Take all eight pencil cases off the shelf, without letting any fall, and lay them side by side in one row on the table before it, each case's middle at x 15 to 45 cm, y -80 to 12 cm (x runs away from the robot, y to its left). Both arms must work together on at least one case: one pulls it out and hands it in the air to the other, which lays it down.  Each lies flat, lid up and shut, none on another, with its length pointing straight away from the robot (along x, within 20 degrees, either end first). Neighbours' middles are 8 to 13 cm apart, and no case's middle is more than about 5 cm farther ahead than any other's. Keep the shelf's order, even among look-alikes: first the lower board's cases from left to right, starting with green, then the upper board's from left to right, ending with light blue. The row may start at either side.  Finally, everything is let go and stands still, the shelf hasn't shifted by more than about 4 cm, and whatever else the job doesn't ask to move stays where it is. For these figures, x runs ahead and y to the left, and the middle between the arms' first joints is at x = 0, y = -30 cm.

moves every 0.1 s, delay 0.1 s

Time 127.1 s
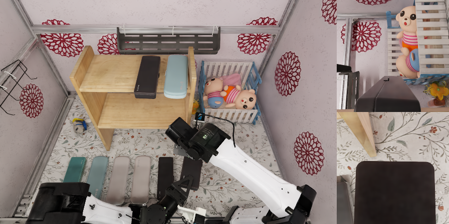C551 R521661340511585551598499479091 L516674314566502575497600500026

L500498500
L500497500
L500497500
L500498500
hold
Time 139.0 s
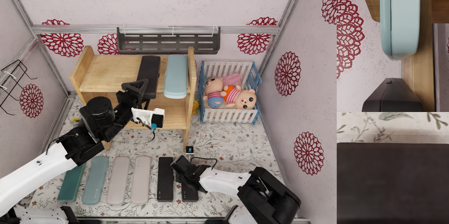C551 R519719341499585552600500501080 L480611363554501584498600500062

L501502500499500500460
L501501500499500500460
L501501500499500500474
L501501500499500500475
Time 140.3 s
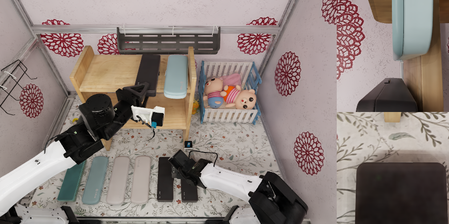C551 R517708342500585552600500501091 L480607363554502584498600499027

R509458494501502500500 L494472479
R513459493 L492486470
R516463493 L488501462498499502490
R516467495500502499500 L483502458
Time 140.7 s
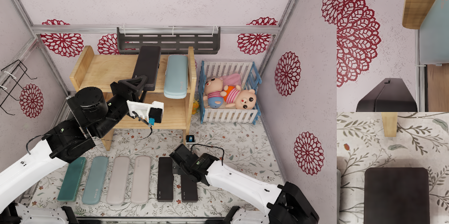C551 R518694340500585553600500500091 L480598355556501583499600500027

R515470496 L479503457499498500490
R514472496500502499500 L480506459
R513471496 L482510461499497501490
R512470496 L484514462499497502490
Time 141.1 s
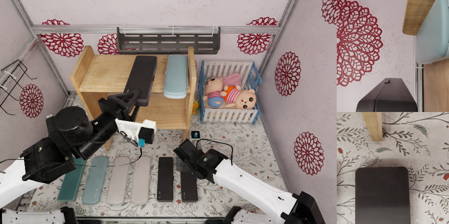C551 R522687340502585553600500497091 L476597340558500581500600500027

R510476497501501500500 L486513476499496502490
R509476497 L487514477500495501490
R510476497501501500500 L488517474500495501490
R511471498 L489521466500497501490
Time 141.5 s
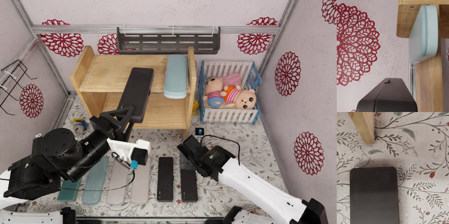C551 R525680339504585552600499496091 L474601328559502581498600499027

R509475498 L489513476500496499490
R509475497502500501500 L489516482501495499490
R510475496502500500500 L492522482501494498490
R511471497502501501500 L496529475500496499490
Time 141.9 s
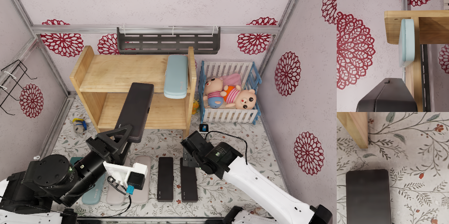C551 R528674338504585553600498494091 L473608317560502580497600500027

R509476498 L497519482500497498490
R510476497 L498519490500496496490
R510476496502501500500 L500524494500495495490
R511471497 L505534491500497496490
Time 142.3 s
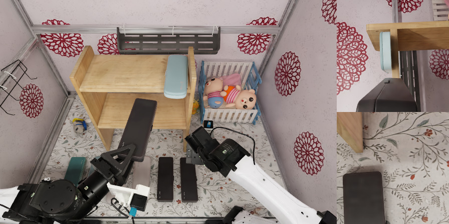C551 R530668338505584554600499493091 L475615311561503579495600500027

R509476497 L505524492500498496490
R510478497502501501500 L507523498500499495490
R510478496502501500500 L510524501499499494490
R510474496503502501500 L515534502499500495490
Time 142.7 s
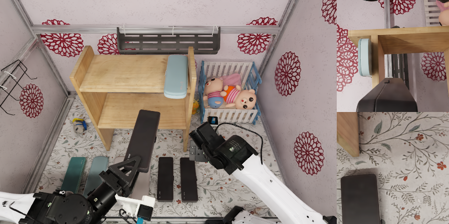C551 R533662338506584554600499491091 L478626309561503579495600501027

R508478497503501501500 L513526501500501496490
R508481497502502500500 L515525502500501495490
R508482498 L518523503500502494490
R507479499503502500500 L522529504500502495490
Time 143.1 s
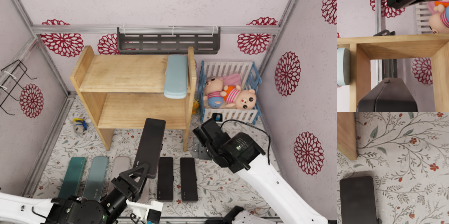C551 R535656337507583556599499489091 L483638309561502579496600500027

R506483499503502500500 L518524503500502497490
R503486499 L520520503500503496490
R501487500502502500500 L523518503500503494490
R499485501502503501500 L528524504500503495490
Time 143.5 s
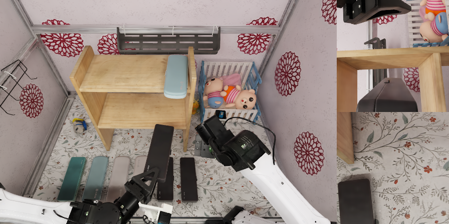C551 R536652337509582556599498488091 L490647310562503578496600500027

R499487501502503501500 L522521503501503497490
R496488501503503502500 L524515503501503496490
R493489501503503502500 L528509504501503494490
R491488502503504502500 L536512505501503495490
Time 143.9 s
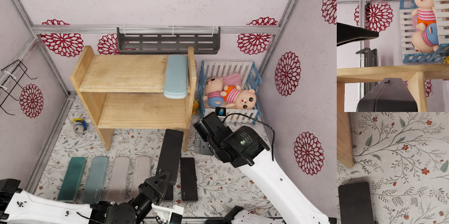C551 R536650338510582557599498485091 L499657311564504577495600499027

R492489502503504502500 L530506503501502496490
R492490503503504502500 L531494502501502494490
R491492502503504502500 L530486502501502493490
R490492503503503502500 L531487504501502494490
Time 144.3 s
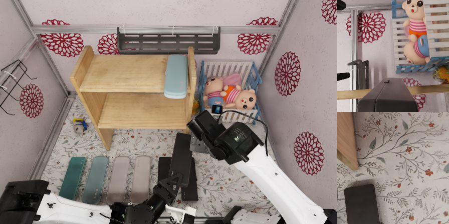C551 R532648339512581557599498483091 L509661312565504576495600499027

R491492502503503502500 L526493504501502496490
R494493502503503502500 L519495503501501497490
R494493501503503502500 L516494502
R495493501503503502500 L514492502
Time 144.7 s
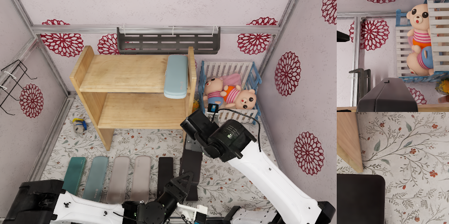C551 R530648340513581558598498482091 L516661313566503575496600499027

R495494501503502502500 L513491502
R496494501503502502500 L511492502
R495494501502502502500 L510494503
R495494502502502501500 L510495503
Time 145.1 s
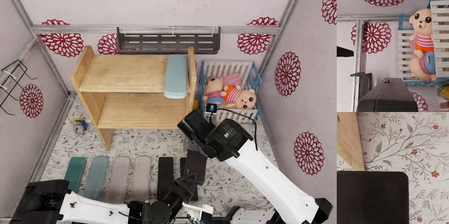C551 R528648340513580558598498481091 L520660313566502575498600499027

R495494502502501501500 L510496503
R497494501503501502500 L508496502
R498494500503501502500 L505497502
R499494500503501502500 L503498502
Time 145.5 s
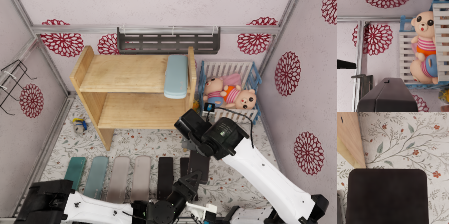C551 R527648340514580558598497480091 L522659313566502575499600499027

R499494500502501502500 L502499502
R499494500502501502500 L502499502
R499494500502501502500 L502499502
R499495500 L502499502
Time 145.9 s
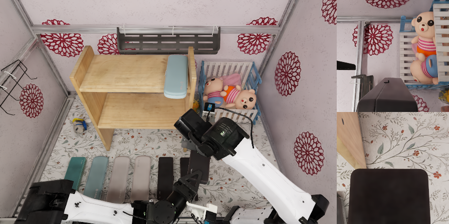C551 R527647340514580558598498480091 L522659313566502575499600499027

R499497499 L501498501
L501498500
hold
hold
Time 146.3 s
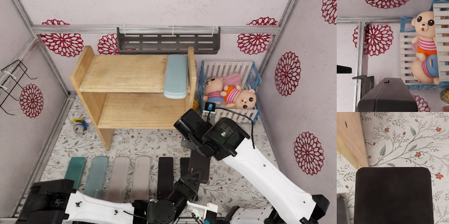C551 R527646340513579559598500479091 L523659314566502575498600500027

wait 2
R500508500
R500516500
R500524501
R499525501
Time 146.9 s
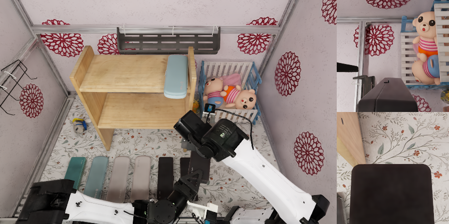C551 R528650340515580558598497479091 L523659314566501575498600500027

R498520503
R497516503502499503500
R497512503502499503500
R497511503502499502500
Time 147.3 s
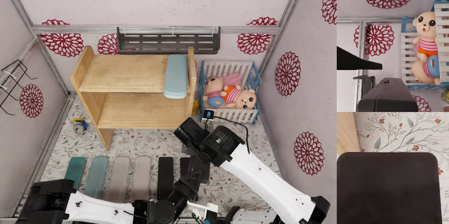C551 R528656340515580558598498479091 L523659314566501575498600500027

R497511502
R498511502
R498511501
R499509501
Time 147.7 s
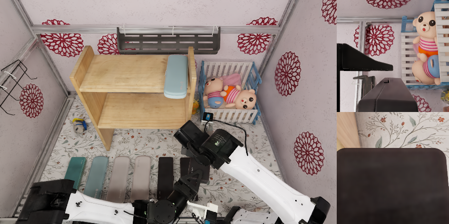C551 R527659340514580559598498479091 L523659314566501575498600500027

R499507501
R499504501
R499503501
R499503501
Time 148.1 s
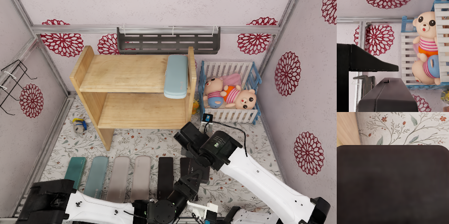C551 R527660340514580559598499479091 L523659314566501575498600500027

R500503500
R500503500
R500502500
hold
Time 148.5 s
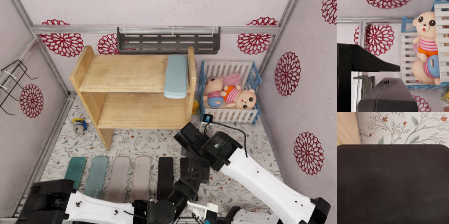C551 R527660340513579559598499479091 L523659314566501575498600500027

R499501500500500500460
R500501500500500500460
R500501500500500500460
R500501500500500500460
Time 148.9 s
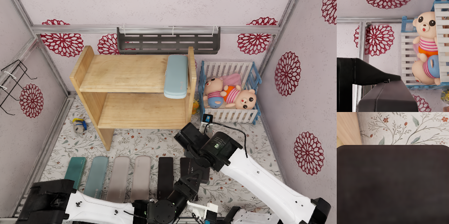C551 R527660340513579560598500479069 L523659314566501575498600500027

R500501500500500500460
R500501500500500500460
L500500500500501500540
L500499500500501500540
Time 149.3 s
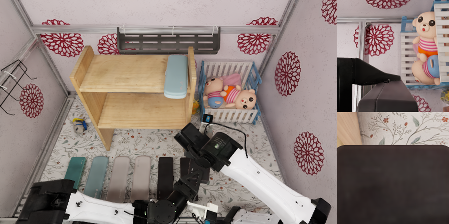C551 R527661340513579560598500479069 L523659314566501575498600500030

L499499500500501500540
L499500500500500501528
L499500500500500501523
L499500501500500501509
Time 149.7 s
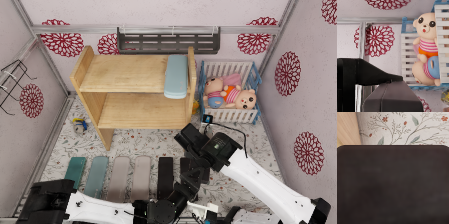C551 R527661340513579560598500479069 L523659313566501575499600500087

hold
hold
hold
R503499510500499500490 L495498491
R507500519 L491495483
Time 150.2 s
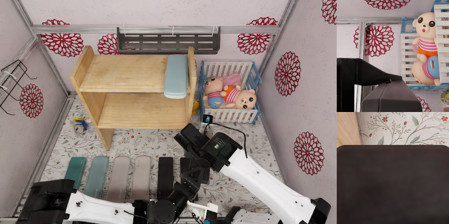C551 R527661340513579560598500479069 L523659314566501575498600500091

R511502526500495500490 L482486484
R510505528499491500490 L475481488500498500500
R506510521498488500490 L470478504500496501500
R501511514499486501490 L471478514500495502500
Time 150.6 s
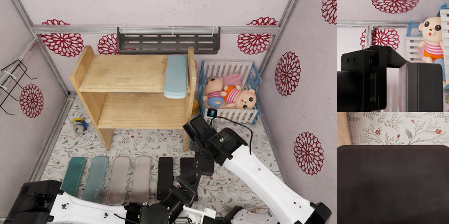C551 R533662348514579560598498479069 L519652309568499573501600500091

R498511509500485502490 L473481519500495504500
R499513505500487503490 L476483523500495506500
R501516503501489503490 L480482523500496506500
R502519501501491503490 L483477523500497505500
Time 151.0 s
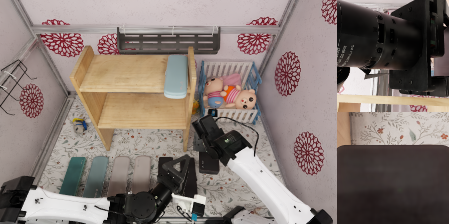C551 R535666350508580560599497490069 L510642316563499577502600500091

R499514502501492503490 L490482515500499504500
R500517501502494503490 L491481515500499503500
R501523499502495503490 L492480517500499504500
R505531495501496503490 L491475522500498504500
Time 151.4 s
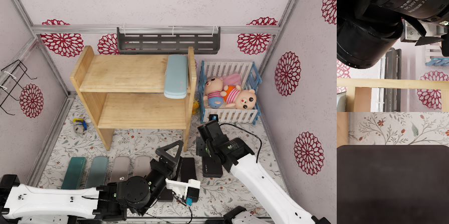C551 R538675348505580559600497495069 L506633323560500580501600500091

R503522498502497503490 L492479516500499503500
R502520499503497504490 L492478516
R501523499503497504490 L493479518500500504500
R504530496503497504490 L492474523500499504500
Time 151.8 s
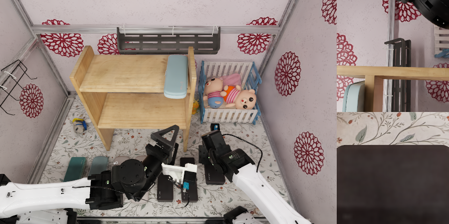C551 R541683346505581559600497497069 L503624330558499581501600500091

R501523498502497504490 L494480517
R500523499503497504490 L496482517500501503500
R500525499504497504490 L497484520499501505500
R503533496503497504490 L496479525499500504500
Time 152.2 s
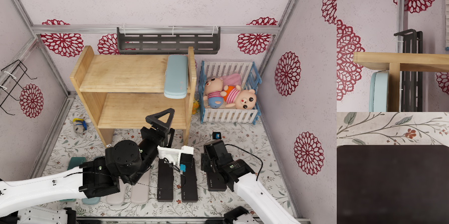C551 R544695342504581559600497498069 L499614338556499583502600500091

R502536497502497504490 L502483531499501504500
R499536501503497504490 L509496535499502505500
R495525504504497504490 L514510529498502507500
R494520507504498504490 L518518526498503507500
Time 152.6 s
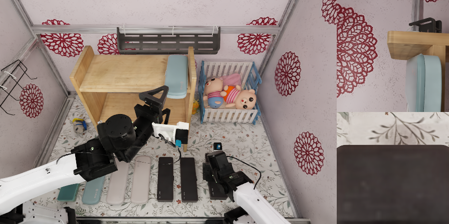C551 R546709339504582557600496499069 L496605350553498585503600501091

R493515509505498504490 L518517521499504505500
R493515509504498504490 L516513522500503503500
R494513506503498504490 L513510519
R494508507504498504490 L513505515
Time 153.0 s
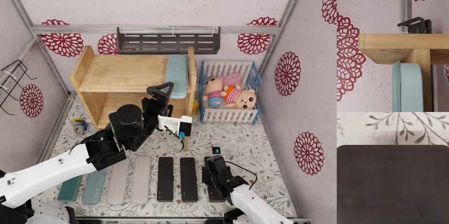C551 R546715339503581558600497499069 L500610357555502584498600498091

R494506507504499504490 L512502512
R495505506503499504490 L511500511
R495505504502499503490 L510501510
R496504504502499503490 L510502510
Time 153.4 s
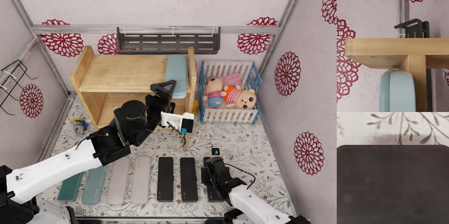C551 R546717340502580560600498500069 L501611360556502583498600498091

R496505503501499503490 L509503511
R497506502 L509503511
R496505502501499503490 L508502508
R496503502501499503490 L508501505
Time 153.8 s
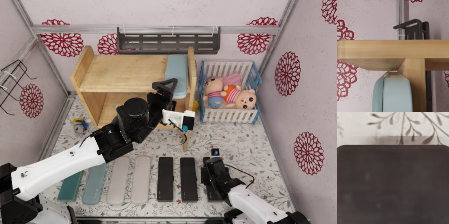C551 R546718340502580560600498500069 L502612362556503583498600498091

R496501502501499503490 L507500503
R496500502 L506499503
R497501501 L506500503
R497501500 L506501503
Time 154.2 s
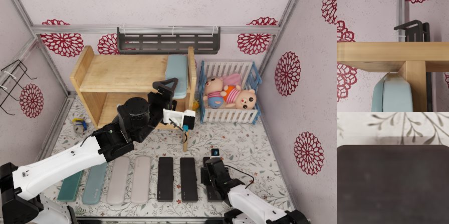C551 R545718341502579561600498500069 L503612362556502583499600498091

R497501500 L505502503
R498501500 L503502502
hold
hold
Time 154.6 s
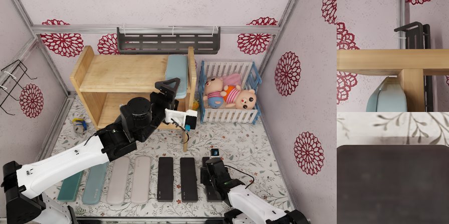C551 R545719341500579561600500500069 L504612363556502583498600499091

hold
hold
hold
hold
R501501499499500499524 L499500500499500500460
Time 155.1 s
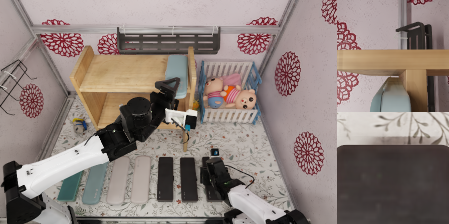C551 R544719341499579561600501501069 L504612363556501583499600500091

R501501499499500499524 L500501500499500500460
R501500500500500500521 L499500500499500500460
R501500500 L500500500499500500460
L500501500499500500460
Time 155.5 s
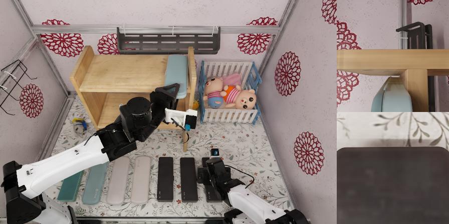C551 R545719341500579561600500500091 L504612363556501583499600500023

L500502500499500501478
L500502500499500500482
L500500500500500500482
L500500500500500500482
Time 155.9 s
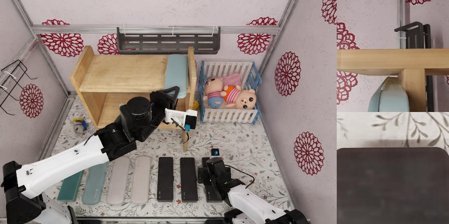C551 R545719341499579561600501501091 L504612363556502583498600499020

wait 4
L499487498
L498474497
L496463493
L495461488
R499494500 L494475478
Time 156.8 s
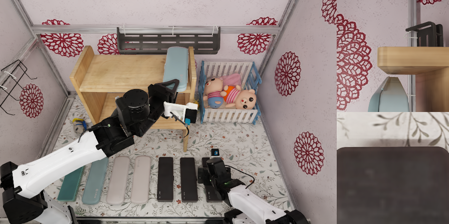C551 R545719341499579561600501501091 L503602362556499583500600501020

R499487500 L493490470498499503490
R498475499 L493502461497499504490
R497465500 L487499456498499503490
R497459500 L480495455
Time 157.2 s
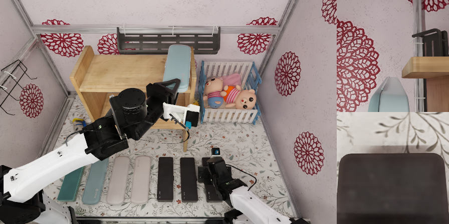C551 R544712342498577564600502501091 L504597351559502581498600499020

R499461496496501498500 L478494455500496500490
R501471492494501497500 L480498463500495500490
R502473490494501497500 L483504464500495501490
R503472491494502497500 L484509465500495502490
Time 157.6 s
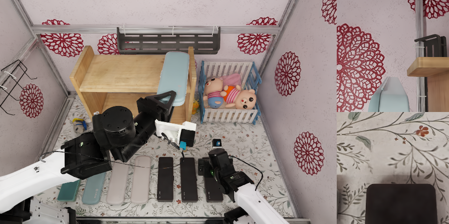C551 R543699343497577564600502502091 L500593336560500580500600500020

R502466493495502498500 L484511462500495502490
R502474494497502498500 L485507472500495501490
R502475494497502498500 L484509474500494500490
R503474493496502498500 L484514472500493500490
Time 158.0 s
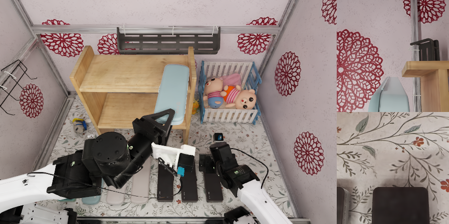C551 R543690342498578563600501502091 L498596325559501580498600500020

R502464495497502498500 L484520466500493500490
R502471497 L487512474500495498490
R502474495497502498500 L487515481500494497490
R503473493496502498500 L487520483500493496490
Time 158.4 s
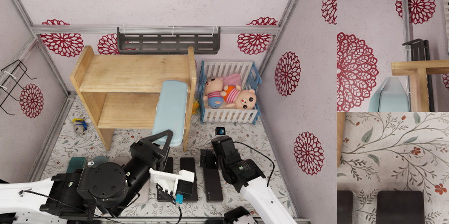C551 R542680343498577563600502502091 L498602314559503581495600500020

R502463494497502498500 L488528477500493496490
R502459496 L492534478500494496490
R503461494497502498500 L493536486500494496490
R503463493496502498500 L493537492500493495490
